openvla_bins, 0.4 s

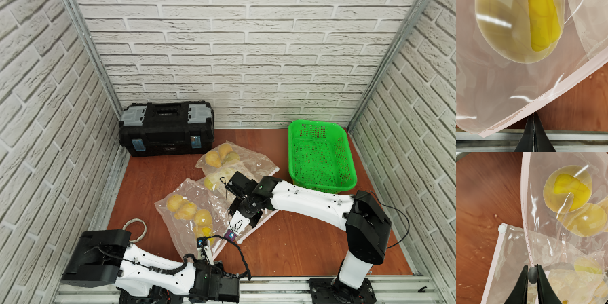R 34 237 820, -30 56 77, -81 -58 11, 11. L -53 395 789, 9 19 98, 97 -23 -4, 0. Camera 883, 0 -63 -78

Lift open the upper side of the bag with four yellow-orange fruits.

128 128 128 128 128 128 0 118 120 135 128 129 130 0
